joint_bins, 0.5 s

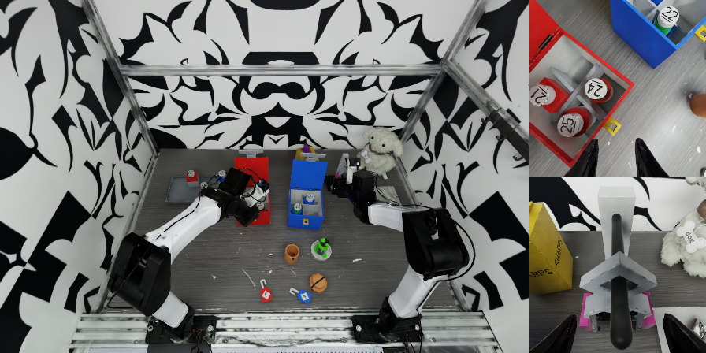R joints 8 103 52 21 8 4, 492 -256 108, 88 -1 -48, 0 -100 2, 78. L joints -27 89 67 -36 9 19, 329 103 131, 35 -38 -86, -76 -65 -2, 32. Camera -128 72 892, 63 -1 -78, -1 -100 1

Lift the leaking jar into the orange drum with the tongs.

127 133 135 127 127 128 222 128 128 128 128 128 128 90
